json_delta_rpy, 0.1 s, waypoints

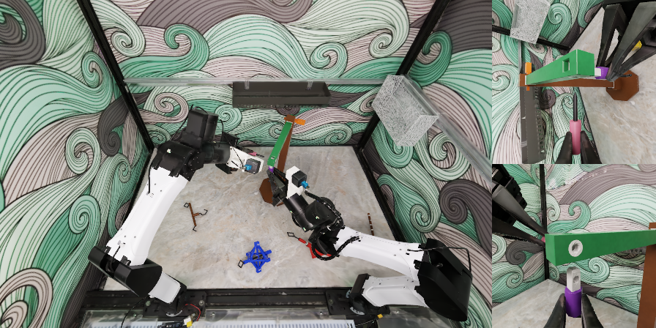R 292 -13 344, 79 55 28, 57 -82 1, 15. L 318 59 401, 46 -74 -50, -52 23 -82, 10. Camera -135 75 876, 65 -1 -76, -1 -100 1

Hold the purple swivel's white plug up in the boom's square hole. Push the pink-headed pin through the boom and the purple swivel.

{"right": {"position": {"x": -1.2, "y": 0.4, "z": -1.4}, "rotation": {"roll": -0.3, "pitch": 0.5, "yaw": -0.2}, "grip": 0.00}, "left": {"position": {"x": -3.6, "y": -1.0, "z": 3.6}, "rotation": {"roll": -0.5, "pitch": -0.4, "yaw": -0.4}, "grip": 0.00}}
